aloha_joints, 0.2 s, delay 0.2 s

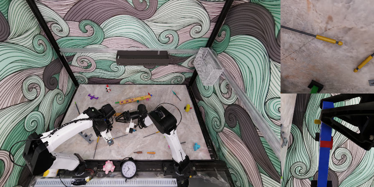R joints 37 131 61 77 -70 -97, 275 99 142, -29 95 5, -23 -12 97, 42. L joints -38 79 62 -69 -2 108, 189 161 133, 8 -1 -100, -55 83 -5, 34. Camera -134 -53 896, 65 -1 -76, 0 -100 1
[-0.666, 1.383, 1.077, -1.203, -0.041, 1.877, 0.36, 0.646, 2.278, 1.061, 1.345, -1.220, -1.698, 0.45]

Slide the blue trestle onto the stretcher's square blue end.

[-0.697, 1.389, 1.080, -1.199, -0.071, 1.850, 0.00, 0.646, 2.278, 1.061, 1.345, -1.220, -1.692, 0.44]
